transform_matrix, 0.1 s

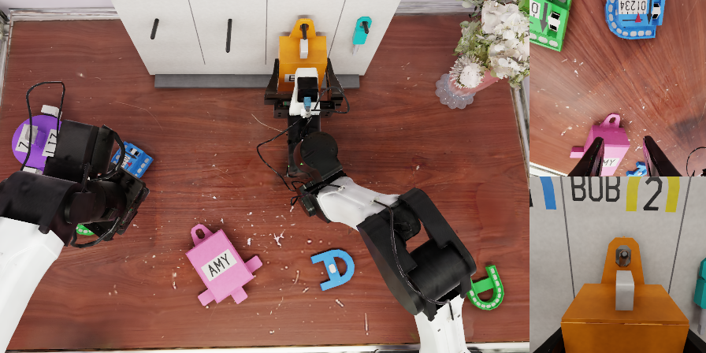R 534 -79 164, 99 -1 15, -1 -100 1, 82. L 298 210 141, 18 -18 -97, 80 -55 25, 35. Camera 159 2 859, 24 -1 -97, -2 -100 1
right matrix: -0.150 -0.009 0.989 0.534 0.013 -1.000 -0.007 -0.079 0.989 0.012 0.150 0.164; gripper: 0.082
left matrix: 0.574 0.800 0.176 0.298 0.818 -0.547 -0.181 0.210 -0.048 0.248 -0.968 0.141; gripper: 0.035

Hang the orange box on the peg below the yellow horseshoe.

right matrix: -0.137 -0.005 0.991 0.542 0.022 -1.000 -0.002 -0.078 0.990 0.021 0.137 0.156; gripper: 0.041
left matrix: 0.575 0.799 0.176 0.298 0.817 -0.548 -0.180 0.210 -0.048 0.247 -0.968 0.141; gripper: 0.036
